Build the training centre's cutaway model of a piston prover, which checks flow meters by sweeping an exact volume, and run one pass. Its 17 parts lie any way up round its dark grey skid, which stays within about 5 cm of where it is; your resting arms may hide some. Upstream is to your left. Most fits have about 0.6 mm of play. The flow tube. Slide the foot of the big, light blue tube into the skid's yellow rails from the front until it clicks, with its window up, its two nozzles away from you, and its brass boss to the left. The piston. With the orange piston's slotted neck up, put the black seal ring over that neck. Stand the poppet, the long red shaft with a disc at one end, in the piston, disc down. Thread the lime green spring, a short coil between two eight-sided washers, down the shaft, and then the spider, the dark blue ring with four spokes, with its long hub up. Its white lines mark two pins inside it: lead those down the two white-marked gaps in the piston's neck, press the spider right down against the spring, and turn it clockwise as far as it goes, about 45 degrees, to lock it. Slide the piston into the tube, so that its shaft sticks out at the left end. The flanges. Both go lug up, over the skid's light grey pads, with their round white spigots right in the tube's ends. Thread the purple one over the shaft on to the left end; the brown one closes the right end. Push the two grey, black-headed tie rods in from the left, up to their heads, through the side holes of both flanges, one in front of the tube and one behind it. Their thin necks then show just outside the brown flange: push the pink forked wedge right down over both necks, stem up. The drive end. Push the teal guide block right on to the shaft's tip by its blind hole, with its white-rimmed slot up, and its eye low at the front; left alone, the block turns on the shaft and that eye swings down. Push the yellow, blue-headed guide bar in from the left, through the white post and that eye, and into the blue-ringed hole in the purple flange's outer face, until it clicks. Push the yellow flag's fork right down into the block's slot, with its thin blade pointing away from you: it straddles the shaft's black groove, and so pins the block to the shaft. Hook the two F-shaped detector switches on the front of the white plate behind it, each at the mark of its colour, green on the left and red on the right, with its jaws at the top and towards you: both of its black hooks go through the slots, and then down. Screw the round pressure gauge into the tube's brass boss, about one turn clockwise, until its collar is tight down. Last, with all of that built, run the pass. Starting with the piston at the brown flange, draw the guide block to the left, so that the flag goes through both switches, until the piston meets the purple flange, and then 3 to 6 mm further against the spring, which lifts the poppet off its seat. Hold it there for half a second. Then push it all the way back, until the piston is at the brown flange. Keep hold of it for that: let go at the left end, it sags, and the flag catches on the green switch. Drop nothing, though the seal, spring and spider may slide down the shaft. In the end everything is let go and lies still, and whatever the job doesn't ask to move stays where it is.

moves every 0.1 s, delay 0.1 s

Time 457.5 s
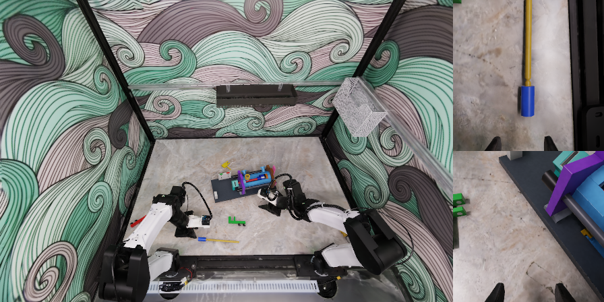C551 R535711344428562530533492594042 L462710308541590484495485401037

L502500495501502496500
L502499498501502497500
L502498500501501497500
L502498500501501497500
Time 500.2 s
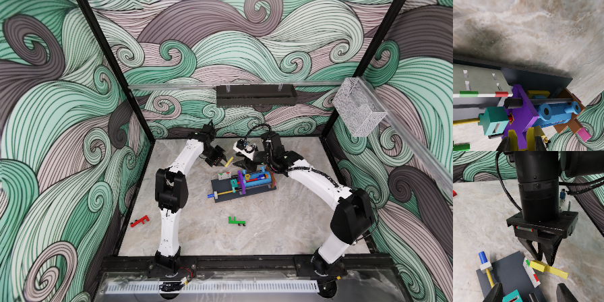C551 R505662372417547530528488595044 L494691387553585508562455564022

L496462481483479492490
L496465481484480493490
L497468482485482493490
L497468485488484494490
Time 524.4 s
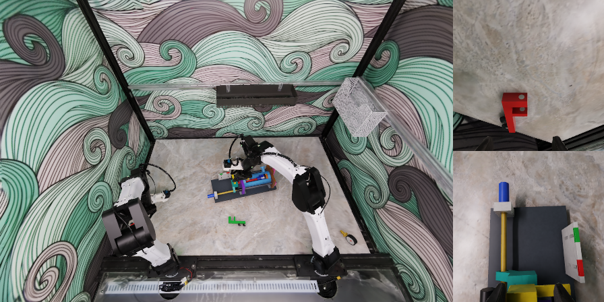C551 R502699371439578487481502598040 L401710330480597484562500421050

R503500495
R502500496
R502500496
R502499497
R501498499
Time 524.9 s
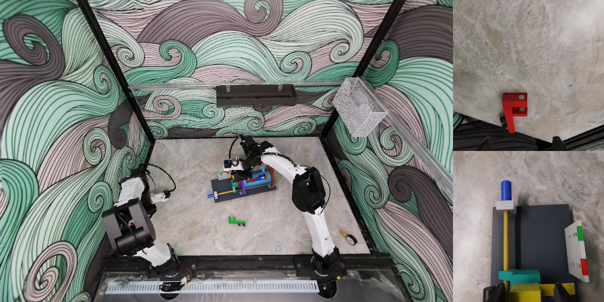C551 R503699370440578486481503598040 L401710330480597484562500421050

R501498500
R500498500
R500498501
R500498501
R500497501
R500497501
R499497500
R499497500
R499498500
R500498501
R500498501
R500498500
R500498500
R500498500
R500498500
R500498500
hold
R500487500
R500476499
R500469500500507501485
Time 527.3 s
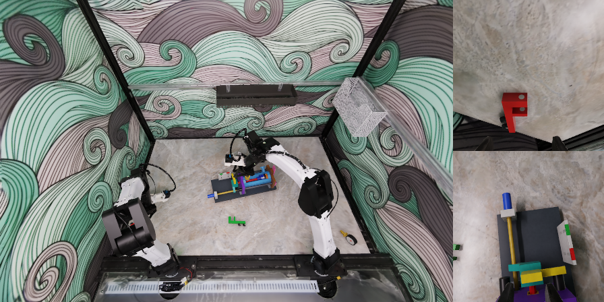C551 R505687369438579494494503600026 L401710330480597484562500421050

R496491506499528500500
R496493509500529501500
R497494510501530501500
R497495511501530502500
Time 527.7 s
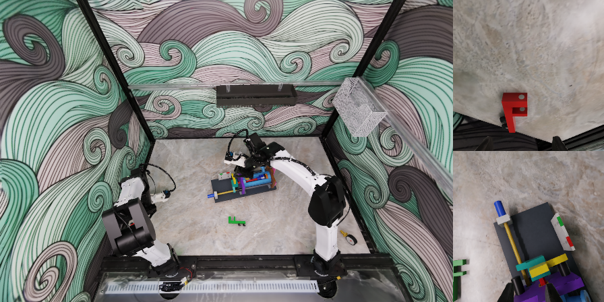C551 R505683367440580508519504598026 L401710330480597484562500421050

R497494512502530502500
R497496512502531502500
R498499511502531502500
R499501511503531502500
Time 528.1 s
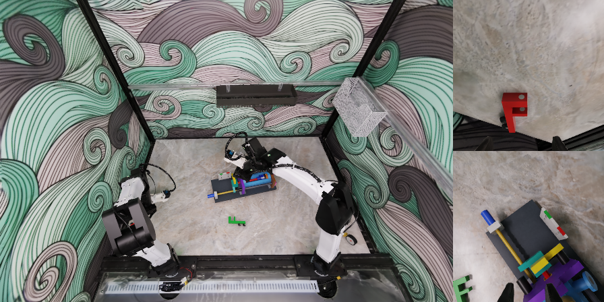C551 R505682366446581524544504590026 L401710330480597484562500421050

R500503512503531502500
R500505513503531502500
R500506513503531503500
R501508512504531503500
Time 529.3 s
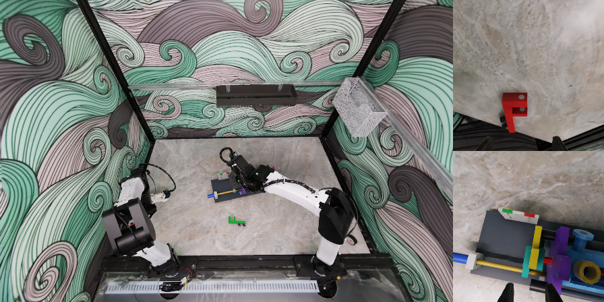C551 R506687365475580555592503538026 L401710330480597484562500421050

R501523508502514499500
R501521508502512499500
R500522508502511499500
R500524507501511498500
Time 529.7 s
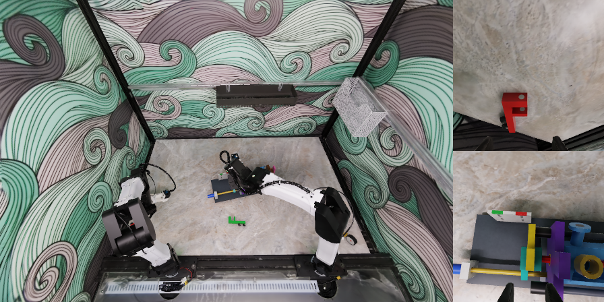C551 R506690366481580558596503528026 L401710330480597484562500421050

R500521507501509498500
R499518507502507498500
R499514507502505498500
R499513506502503498500
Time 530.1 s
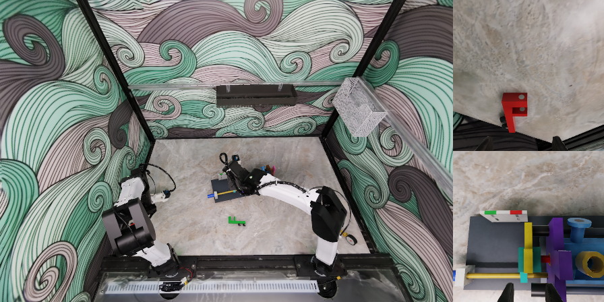C551 R506693366485580558598503522026 L401710330480597484562500421050

R499513506502503498500
R499513506502502498500
R499512505501502498500
R499508503
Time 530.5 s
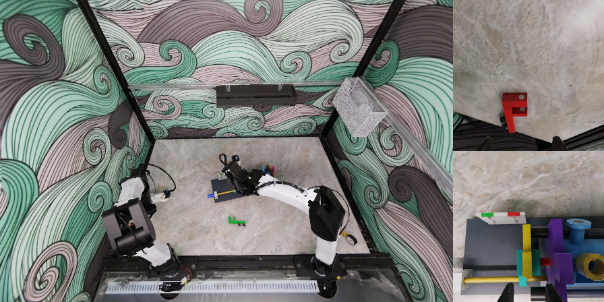C551 R506694367487579559598502520026 L401710330480597484562500421050

R499503502
hold
R499498501
hold
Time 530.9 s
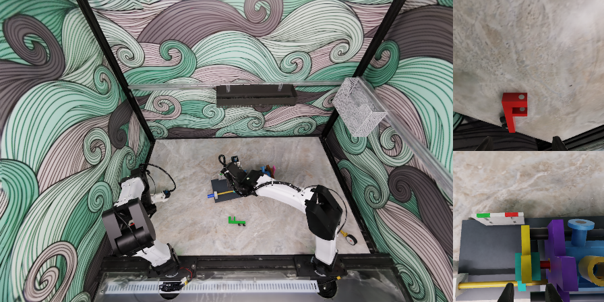C551 R506696367488579560598501519026 L401710330480597484562500421050

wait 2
R499507501501499500495
R498513502501499499495
R498516501
R499515504
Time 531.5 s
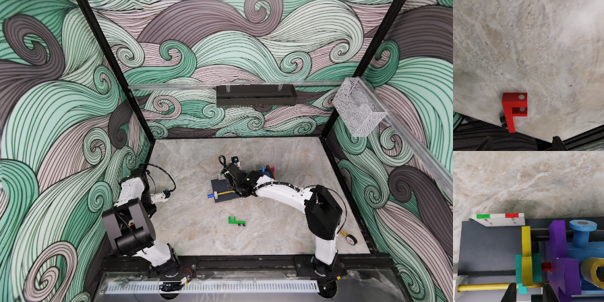C551 R506698368488579560598501519022 L401710330480597484562500421050

R499512506
R500510507
R501508506
R501508505
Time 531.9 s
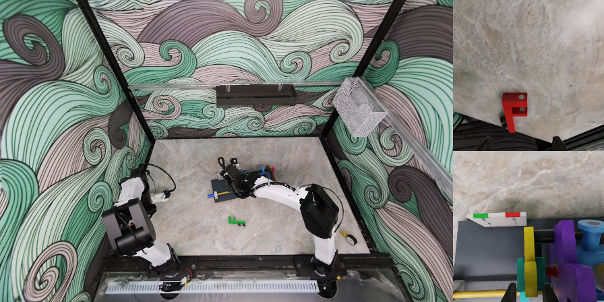C551 R505701368488579561598501519022 L401710330480597484562500421050

R501509506
R501511507
R502510507
R502507506
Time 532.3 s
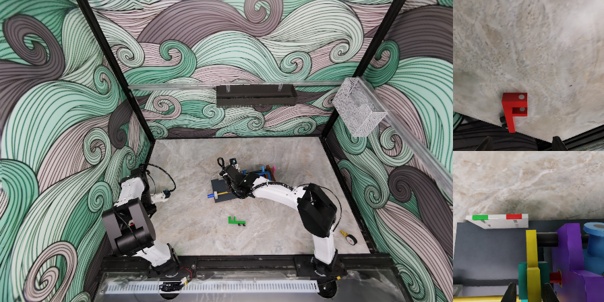C551 R504703369488578561598500519022 L401710330480597484562500421050

R502503504
R502502503
R502502503
R502502503
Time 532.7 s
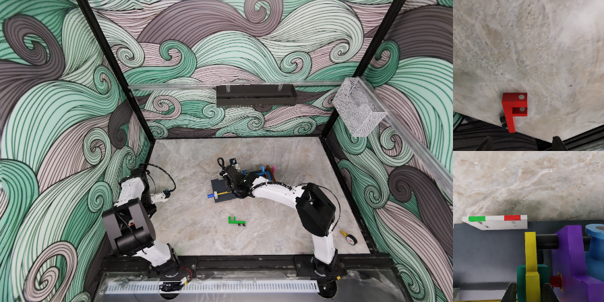C551 R504704370488578561598500519022 L401710330480597484562500421050

R502502502
R501502500
R499502499
R499502499
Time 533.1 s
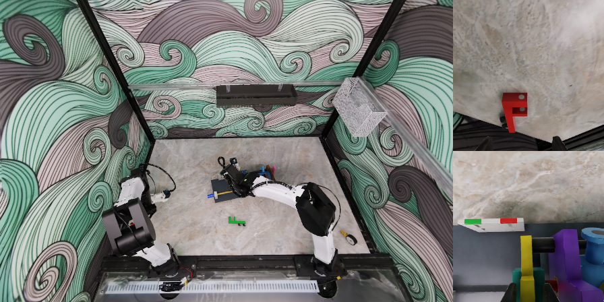C551 R505704371488578561598499520022 L401710330480597484562500421050

R499502499
hold
hold
hold
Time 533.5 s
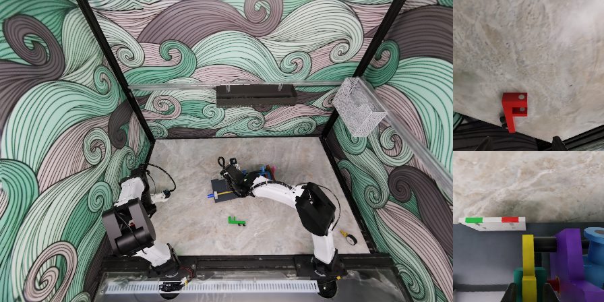C551 R505704371488579561598500520022 L401710330480597484562500421050

hold
R501500500500501500478
R501500500500501500478
R501500500500501500491
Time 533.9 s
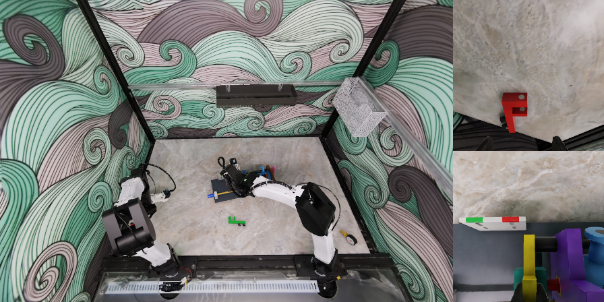C551 R505704371488579561598500521009 L401710330480597484562500421050

R501500500500500500491
R501500500500500500491
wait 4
R501501499
R502503499
R503504499
R503506500
R503506500
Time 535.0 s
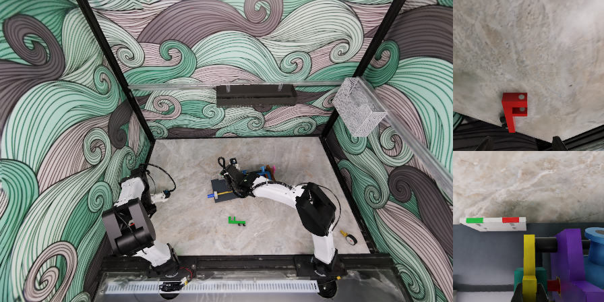C551 R505704371487578561598500520009 L401710330480597484562500421050

R503506500
R503506500
R503506500
R503506500
R503506500
R503506500
R503506500
R503506500
R503506500
R501503499
R499500497
R499500498499500499514
R499500498499500499514
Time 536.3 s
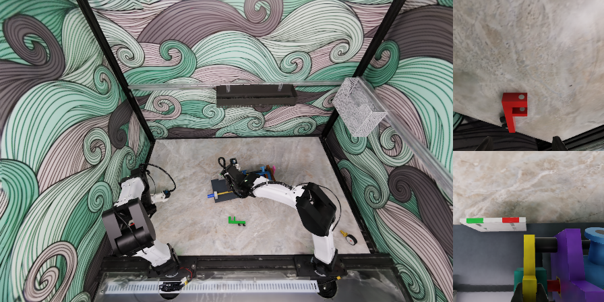C551 R505704371487578561598501520010 L401710330480597484562500421050

R499500498499500499512
R498500498
R498499499
R498499499
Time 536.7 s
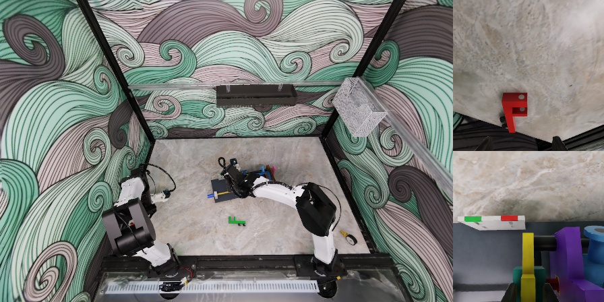C551 R505704371487578561598500520022 L401710330480597484562500421050

R497498499
R497497500
R497496501
R497496502
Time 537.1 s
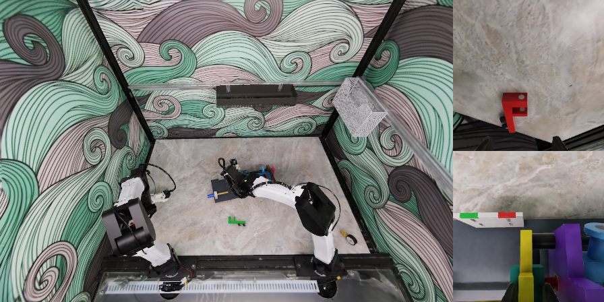C551 R505705370488579560598499520022 L401710330480597484562500421050

R498497501
R499498501
hold
hold
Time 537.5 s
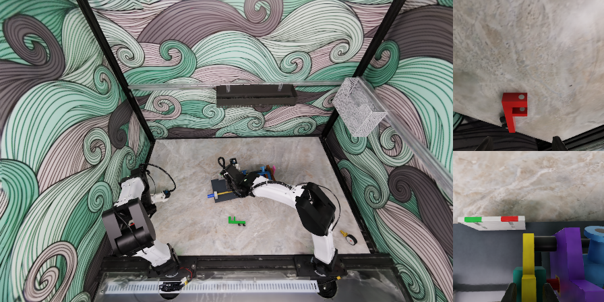C551 R505704371488579560598500520022 L401710330480597484562500421050

L493510502
L488518504500501500500
L488519504
L490521502
L492519502
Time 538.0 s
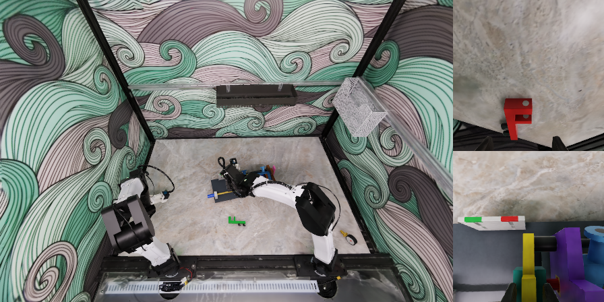C551 R505704371488579560598500520022 L399714331481597484562499421050

L494514501
L494514501
L494513501
L494515499
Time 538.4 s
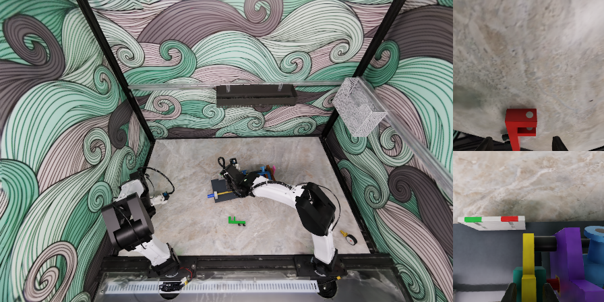C551 R505704371488579560598500520022 L398718331480597485561500421050

L496512499
L496511499
L496510500
L496512498
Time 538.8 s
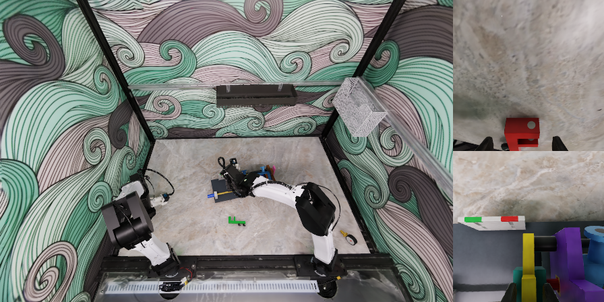C551 R505704371488579560598500520022 L397721331480597485561500421050

L495513498
L496510498
L496507499
L497505500
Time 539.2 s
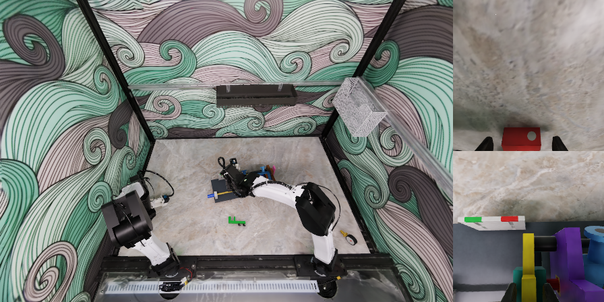C551 R505704371488579560598500520022 L396723331480597485561500421050

L498504499
L498504498
L498504498
L499504498
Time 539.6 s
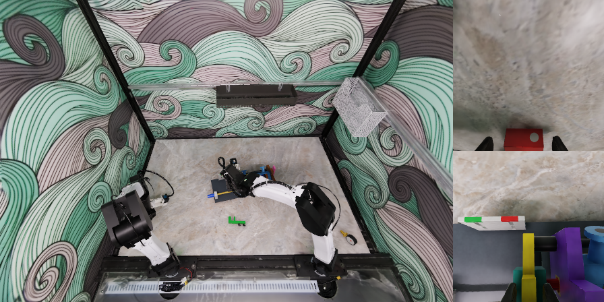C551 R505704371488579560598500520022 L396723331480597485561501421050

L499502499
hold
hold
hold
L500500500500500500460
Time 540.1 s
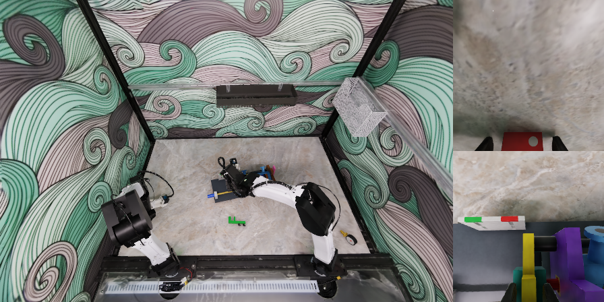C551 R505704371488579560598500520022 L396724330480597484561500421050

L500500500500500500460
L500500500500500500470
L500500500500500500472
L500500500500500500472
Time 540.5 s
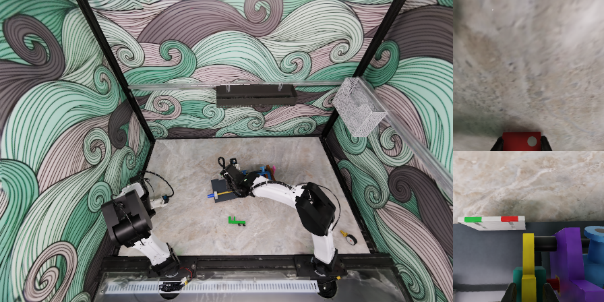C551 R505704371488579560598500520022 L396724330480597484561500421029

L500500500500500500472
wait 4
R502492493 L500485500
R503484487 L500470500
R504478483 L511461506502501497490
R504472481 L521456512504502494490
R505468482 L531459513505503491490
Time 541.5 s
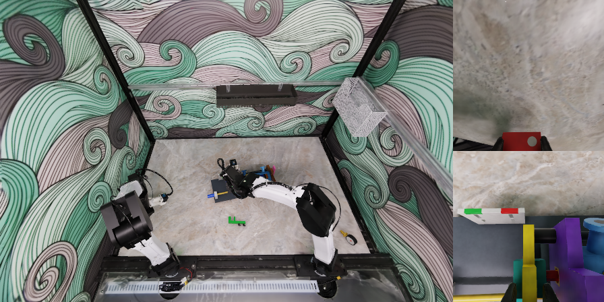C551 R505703368489580559598498520022 L396718331480597485561500421029

R505470482504500500527 L540466513505503487490
R503475480506500498527 L545469512505502485490
R502478478507500497514 L547469513506502483490
R504484483506500497500 L536475510505500487490
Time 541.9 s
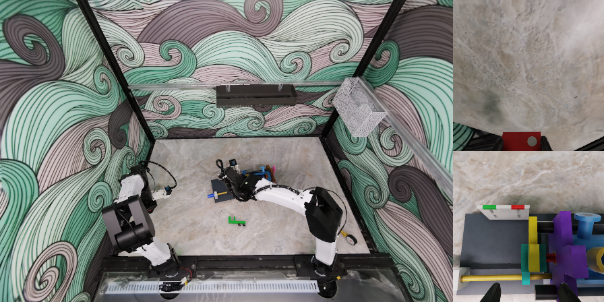C551 R504695362488577563598497522048 L406709337490599490556497417029

R507489482508500496500 L537475510506500486490
R508493479510501494500 L540474510507500485490
R506493475513500493500 L546469514508502483490
R502490482511500497500 L537473512507501486490
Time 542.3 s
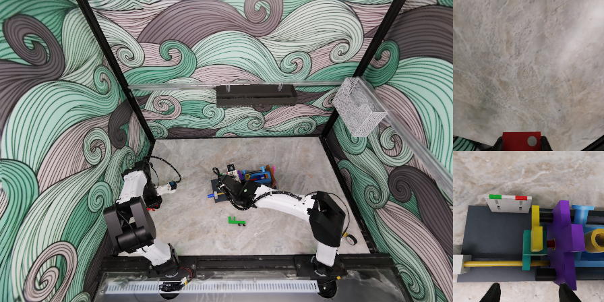C551 R504695357492573567597489523048 L414705340500600494554495416029

R504491484513501498500 L539473512507501485490
R507493483515501499500 L542474511507501483490
R508497480517501498500 L546472513508501482490
R506503474518500498500 L551470515510502480490
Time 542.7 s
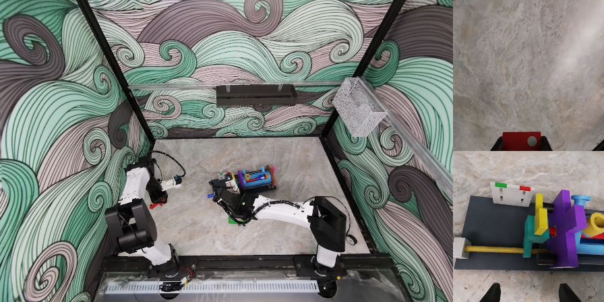C551 R504697350495566575595480524048 L423700344512599499551493414029

R505506475520500500500 L552470515510502479490
R508506478519501501500 L549470514510502480490
R507498489515502503500 L550471514510502479490
R503490499510503505500 L552472515510502478490
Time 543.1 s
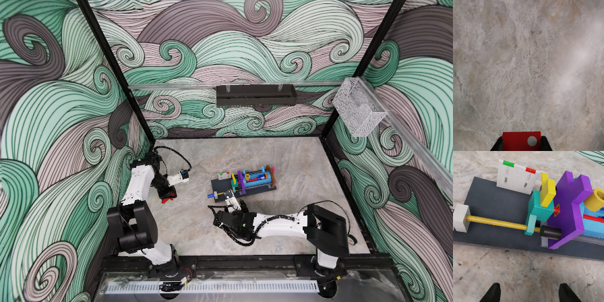C551 R506703340495554584592470525048 L436695348527596505546491412029

R502488503506503505500 L548473515510502479490
R505491503504502504500 L549474518512502478490
R505493502503502503500 L550474521513502477490
R505495501502502502500 L546476519513502479490
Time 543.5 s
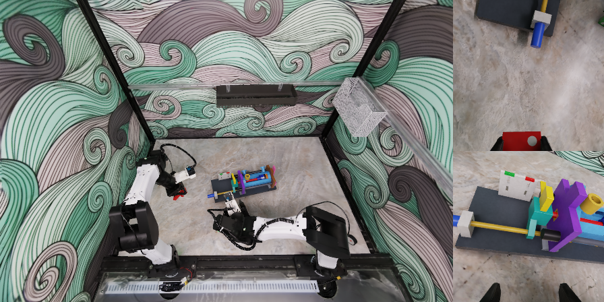C551 R505701340494549587593472522048 L448692352543590508542489410029

R505495501 L548479518512503478490
R504496500 L550482518512503477490
R504497500 L545482516511503479490
R503499500 L547484518511503477490
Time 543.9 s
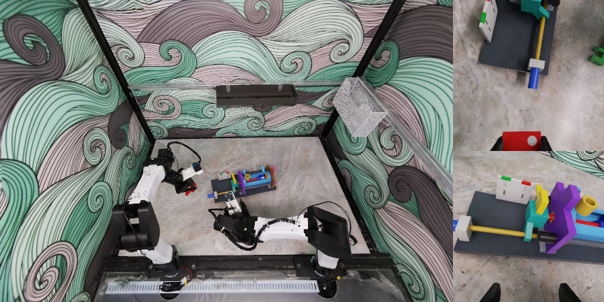C551 R505700340494548588594473521048 L460691356557581513537490408029

R502501500 L548485521512503476490
R501502500 L544487518511503478490
R501502500 L545489520511504477490
R501502500 L546492523511505476490
